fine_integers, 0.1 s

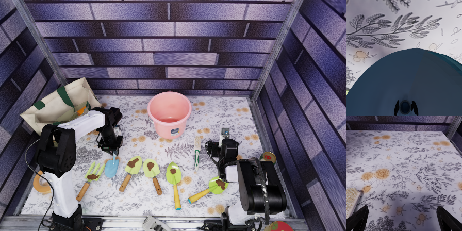R 368 -314 60, 88 -8 -47, -7 -100 3, 94. L 309 205 43, -20 -4 -98, -1 -100 4, 17. Camera -142 -85 881, 64 1 -77, 1 -100 0
36782,-31353,6034,26422,-708,15835,9360,30920,20521,4268,30823,-169,-3064,1700

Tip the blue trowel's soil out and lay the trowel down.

36785,-31359,6040,26419,-714,15837,9360,30245,21456,1975,31157,-88,-3944,0
